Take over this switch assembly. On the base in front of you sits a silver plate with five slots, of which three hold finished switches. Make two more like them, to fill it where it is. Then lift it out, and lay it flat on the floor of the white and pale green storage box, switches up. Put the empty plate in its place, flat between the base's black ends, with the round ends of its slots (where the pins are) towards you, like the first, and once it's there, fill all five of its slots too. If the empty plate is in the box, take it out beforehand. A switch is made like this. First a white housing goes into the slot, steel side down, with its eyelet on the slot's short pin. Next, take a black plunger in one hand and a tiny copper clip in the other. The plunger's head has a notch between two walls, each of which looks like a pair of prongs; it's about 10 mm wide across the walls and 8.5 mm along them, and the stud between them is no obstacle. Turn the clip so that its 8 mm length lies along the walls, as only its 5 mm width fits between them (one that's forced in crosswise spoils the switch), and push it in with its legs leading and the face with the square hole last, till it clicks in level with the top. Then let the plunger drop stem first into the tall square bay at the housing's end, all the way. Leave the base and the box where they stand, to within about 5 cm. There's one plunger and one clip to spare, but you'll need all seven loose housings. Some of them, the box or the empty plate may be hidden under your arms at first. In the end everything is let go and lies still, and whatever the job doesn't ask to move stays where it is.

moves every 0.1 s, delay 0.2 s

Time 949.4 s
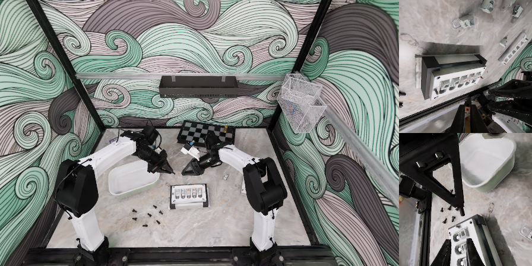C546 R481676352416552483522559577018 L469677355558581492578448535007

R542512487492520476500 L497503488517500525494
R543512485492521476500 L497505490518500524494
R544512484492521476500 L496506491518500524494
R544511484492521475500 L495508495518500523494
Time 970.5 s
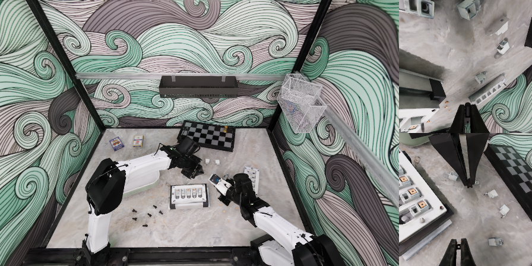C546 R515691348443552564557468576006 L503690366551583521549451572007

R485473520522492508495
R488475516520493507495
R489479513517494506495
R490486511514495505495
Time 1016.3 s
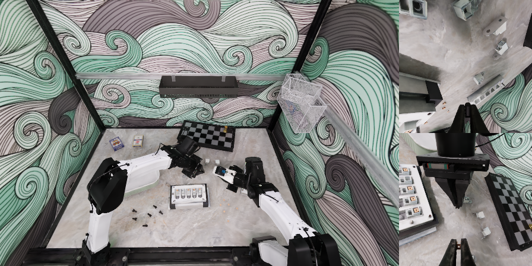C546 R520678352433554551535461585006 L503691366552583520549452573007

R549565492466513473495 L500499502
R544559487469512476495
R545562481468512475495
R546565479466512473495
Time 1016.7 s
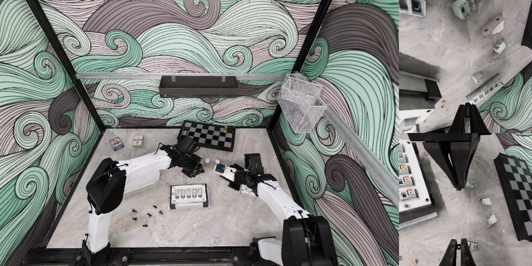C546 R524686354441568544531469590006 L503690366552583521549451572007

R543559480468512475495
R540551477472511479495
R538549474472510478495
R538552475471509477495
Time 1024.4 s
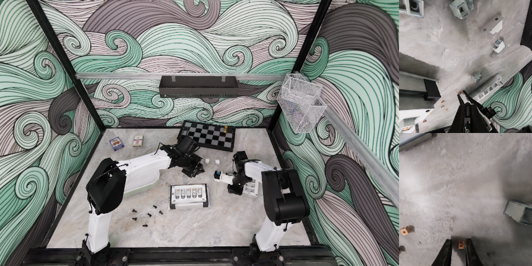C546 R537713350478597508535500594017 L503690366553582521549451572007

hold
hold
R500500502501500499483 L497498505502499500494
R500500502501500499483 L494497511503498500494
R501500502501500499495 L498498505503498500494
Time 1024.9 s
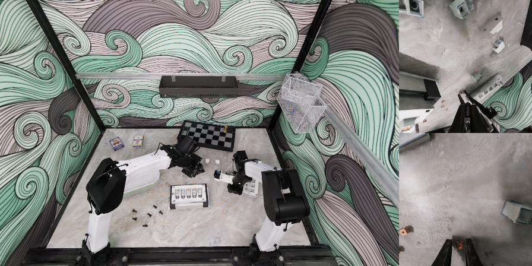C546 R537713350478597508535500594006 L503690367553582521549451572007

R501500501501500499495 L501499498502498501494
R501500501500500499495 L502500496
L500500497
R498494503501500502495 L500499496
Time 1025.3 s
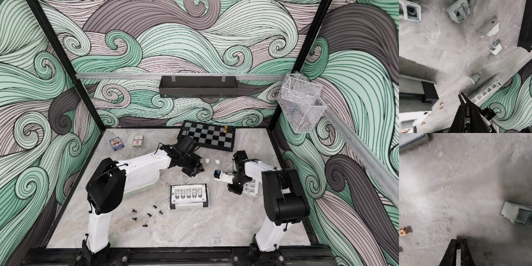C546 R537713350478597509535500594006 L503690368552582523548449571007

R494489506503499504495 L500500497
R491478507509499508495 L500499497
R488469505514498513495 L500499497
R485462505520498516495 L500499497
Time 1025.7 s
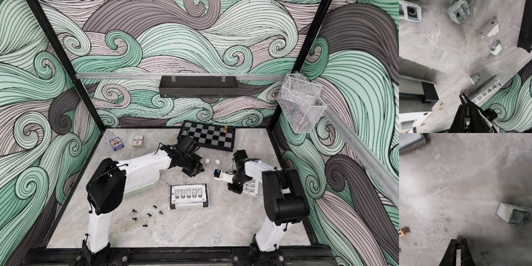C546 R536710352476596513535497594006 L503690368551582524548449572007

R483461504522497517495 L499499498
R481464505522496517495 L498499498
R479465507523496517495 L498499499
R478464509524496517495
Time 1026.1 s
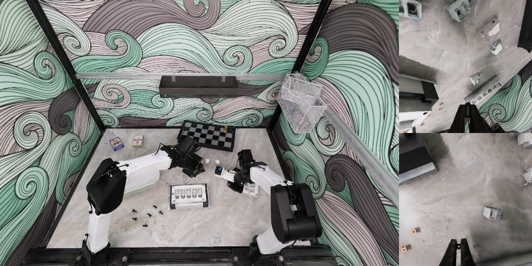C546 R532700353462587531535483592006 L503690367551583524548450572007

R476463510525497518495
R474462512526497518495
R471461512527497518495
R468461512528496518495
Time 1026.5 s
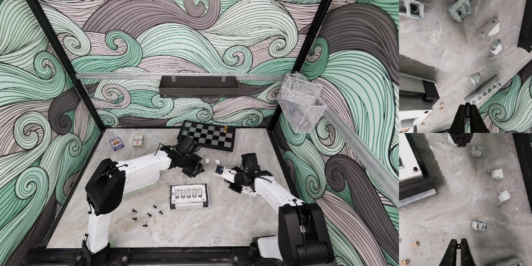C546 R527691354450572548538469587006 L503689367551582524548449572007

R465460512528496519495
R466476504521497518495
R469488498513497517495
R477492497508498513495
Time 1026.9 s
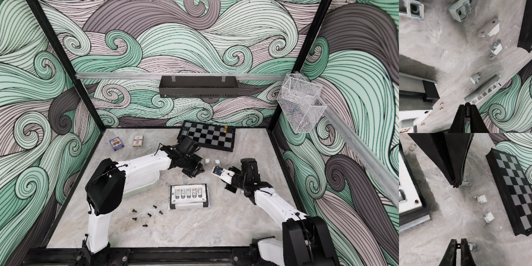C546 R519687356441556558541459581006 L503689367551582524548450572007

R478488504512498513495
R478486509515498513495
R478487509516498512495
R484484508514499510495
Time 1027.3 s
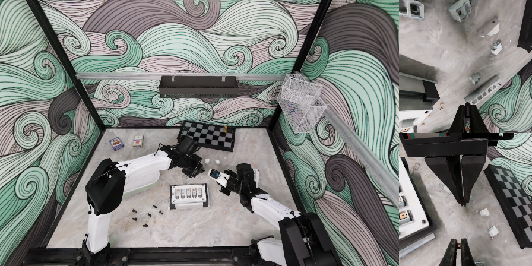C546 R512689355434545560545460580006 L503689367551582524548450572007

R487479510516499509495
R490481510515500508495
R490487509513500508495
R491489507512500507495
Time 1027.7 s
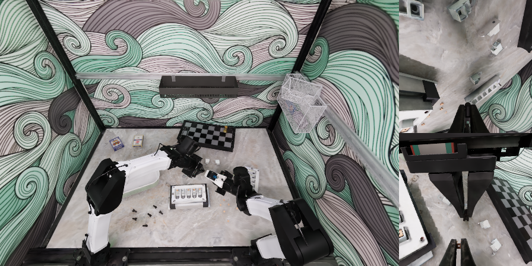C546 R509688357431536563547456577006 L503689367551582524548450572007

R491487507513500507495
R492486507513500507495
R494485505512500506495
R496485503510501505495
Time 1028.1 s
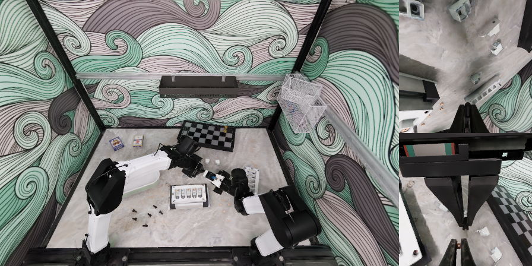C546 R506689359429529564548454575006 L503689367551582524548450572007

R498485501508501504495
R499488500506501503495
R498490499505500502495
R498492498504500502495
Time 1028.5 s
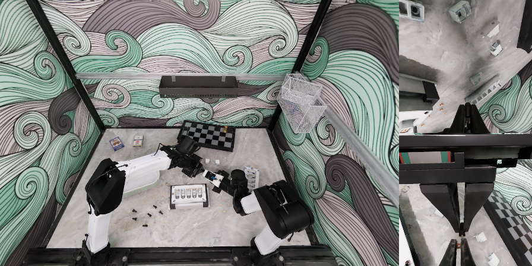C546 R505687360428524566550452572006 L503689367551583525548449572007

R499494498503500501495
R500497499
R501498500
hold
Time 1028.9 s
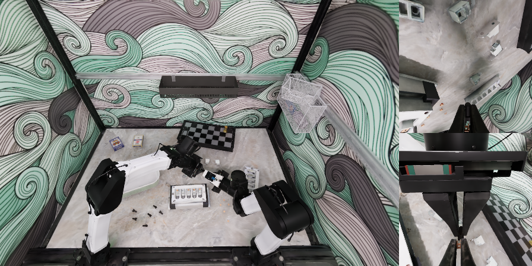C546 R505685360428521566550451571006 L503689367551583524548449572007

hold
hold
hold
R499501502
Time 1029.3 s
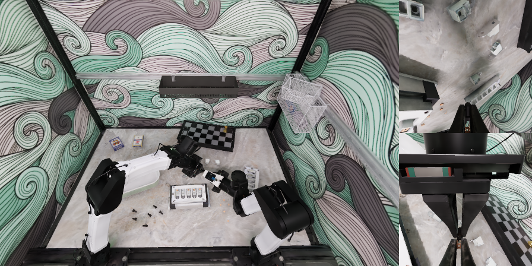C546 R505685360428520566550450571006 L503689367551583524548449572007

R499502503
R498503505
R497504506
R496503507
R496500507
R496498507
R496500506
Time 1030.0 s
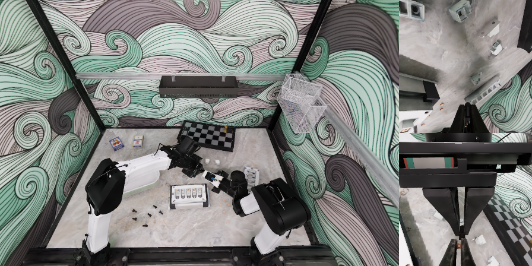C546 R504687360428521566550451571006 L503689367551583524548450572007

R496501506
R497501505
R497502504
R498502503
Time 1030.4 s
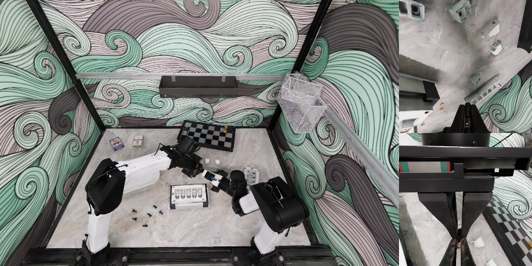C546 R504686361428520566551450570006 L503689367551583524548450572007

R498502503
R498501503
R499501502
hold
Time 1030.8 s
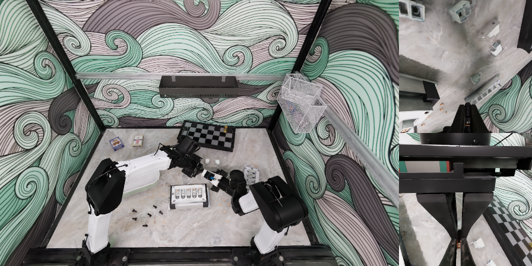C546 R503687362428520566550450570006 L503689367551583524548449572007

L501500498
L501500498
L501500498
L501500498
L502500498
R499502501 L502500498
R498504503 L501500498
R498504502 L501500498
R499503502 L503499497
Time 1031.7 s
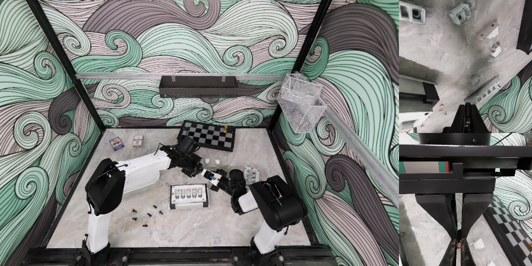C546 R503687362427520566550450571006 L502690368550583525547449572007

R500502501 L504498497
R501502501 L504497497
R501502501 L504498497
R501502501 L504497497
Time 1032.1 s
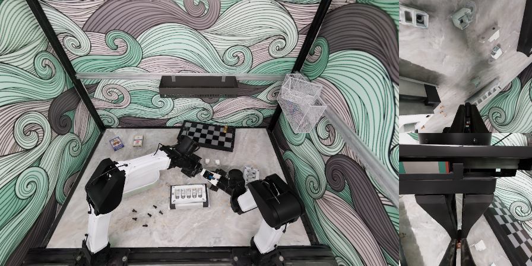C546 R502687362427520565550450571006 L501690368549583526547450572007

R500503501 L504498497
R500503501 L504498497
R500503501 L504498497
R500503501 L504498497
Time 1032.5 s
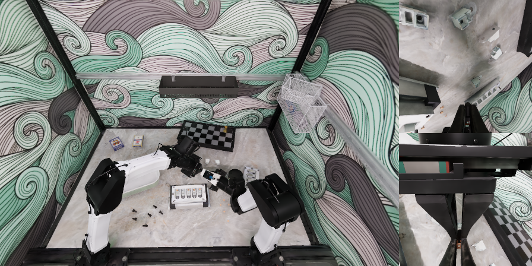C546 R502687362427520566550450571006 L501690368549583526547450572007

R499505502 L504498497
R498506504 L504498497
R498507505 L505497497
R498508505 L506497496
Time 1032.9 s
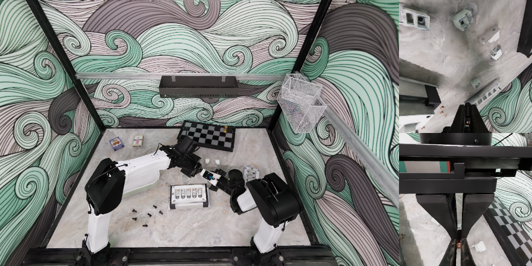C546 R502687363427519565550450571006 L501690368549583526547450573007

R500508503 L507497495500502497494
R501508502498502499495 L508497494499503497494
R502508501497502499495 L508497494499503497494
R502508501497502499495 L508497495499503497494
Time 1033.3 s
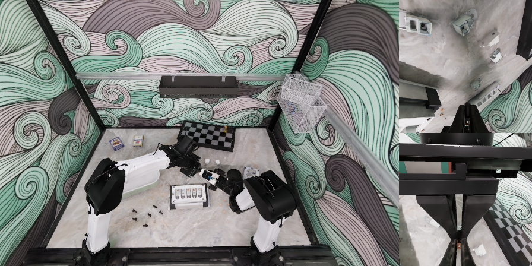C546 R501688364426518565550449570006 L500690369548584526547450573007

R502508501497502499495 L508497495499503497494
R502508501497501499495 L508497494499503497494
R502508501497502498495 L508497494499503497494
R502508500496502498495 L508497494499503497494
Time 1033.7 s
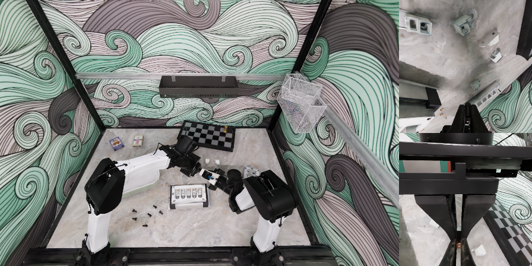C546 R501688364426517565550449570006 L500690369548584527547450573007

R502508500496502498495 L508497494499503497494
R502508500496502498495 L508497494499503497494
R502508500496502498495 L508497494499503497494
R502508500496502498495 L508497494499503497494
R502508500496502498495 L508497494499503497494
R504507497495501498495 L508497494499503497494
R506506494494501498495 L508497494499503497494
R507506493494501498495 L508497494499503497494
R509501492496501498495 L507497495500502498494
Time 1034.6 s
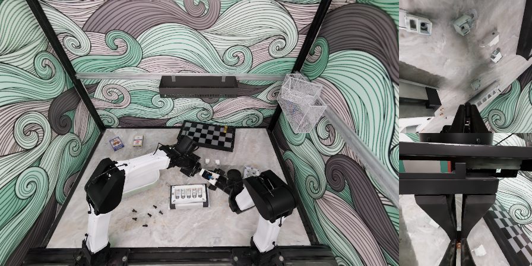C546 R501688364426518565550449570006 L500690369548584526547450573007

R510495491498501499495 L506497496
R508495492 L505497498
R505496494 L503498500
R503497496 L500498502
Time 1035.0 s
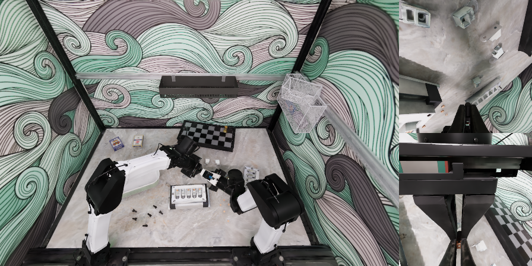C546 R503687362428521566550451571006 L502690367550583524548450572007

R503497497 L499499503
R503497497 L499499502
R503497497 L499499502
R501497496 L499499503
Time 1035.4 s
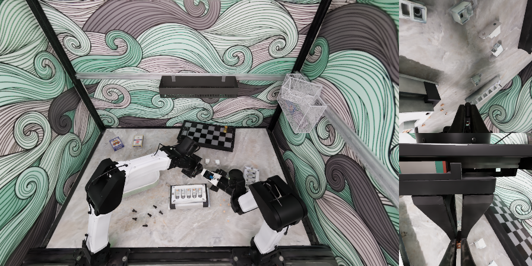C546 R503687362428521566550451571006 L503690367551583524548450572007

R500497497 L498499503
R500498498 L497499504
R500497499 L497499505
R499498499 L497499505
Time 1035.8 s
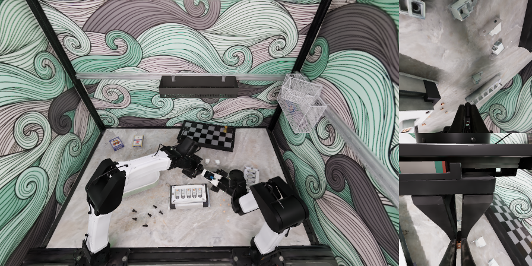C546 R503687361428522566551451571006 L503690366551583524548450572007

R499498499 L497499504
R499498499 L497500504
L497500504
L497500504
L497500504
L497500504
L497501503
L497501503
L496501503
R500500500 L498501501
L500500500
R499500500500499500514
R499500500500499500512
R499500500500500500508
hold
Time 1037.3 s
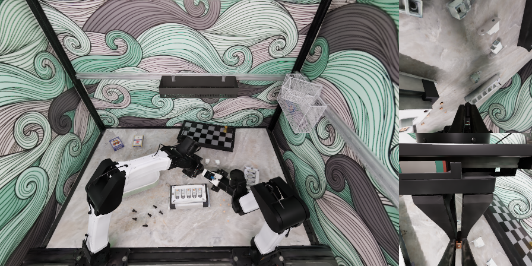C546 R504686362428521566551451571017 L504689367551582524548449572007

hold
hold
hold
hold
hold
